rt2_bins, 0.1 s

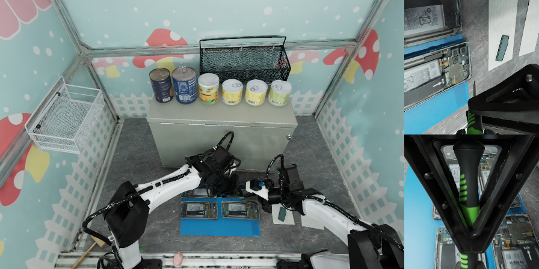R 232 -107 112, 12 86 -49, 99 -14 1, 10. L 237 -75 138, -9 -64 -76, -11 -76 65, 12. Camera -91 35 908, 62 3 -78, 2 -100 -3

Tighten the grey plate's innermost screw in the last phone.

0 128 128 128 128 128 128 156 128 128 128 128 128 128 255
